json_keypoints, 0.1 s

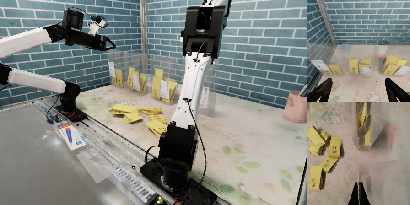R 391 -82 235, -1 55 -84, 100 -3 -3, 2. L 235 301 292, 96 1 -27, 1 -100 0, 88. Camera -292 -502 377, 67 63 -39, 68 -73 0
{"right": {"points": [392.0, -147.6, 335.2, 380.6, -81.8, 234.9, 402.1, -82.6, 234.3]}, "left": {"points": [119.0, 299.7, 323.7, 235.1, 246.3, 291.6, 234.2, 354.8, 291.5]}}

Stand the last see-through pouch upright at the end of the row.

{"right": {"points": [393.9, -140.7, 334.7, 383.5, -71.7, 236.5, 403.5, -71.9, 236.4]}, "left": {"points": [119.0, 299.7, 323.5, 235.1, 246.2, 291.5, 234.2, 354.8, 291.4]}}
